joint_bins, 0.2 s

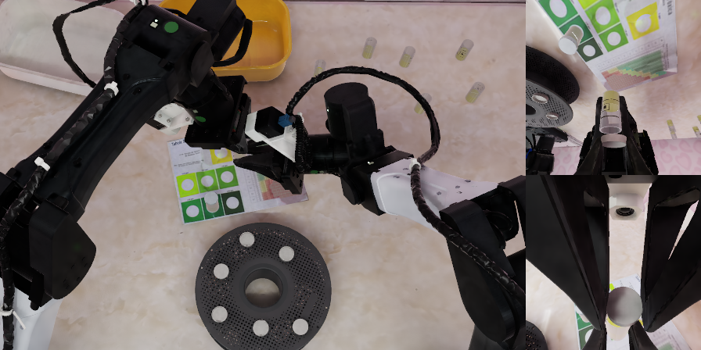R joints 23 113 59 20 -53 -28, 370 4 110, 13 93 -34, 99 -14 0, 20. L joints -31 130 129 -80 23 -110, 374 7 155, -8 -40 -91, 98 -22 0, 22. Camera 20 -6 877, 38 -2 -92, -1 -100 2

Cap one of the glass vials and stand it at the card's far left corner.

127 128 128 128 128 128 0 128 127 126 129 128 128 0
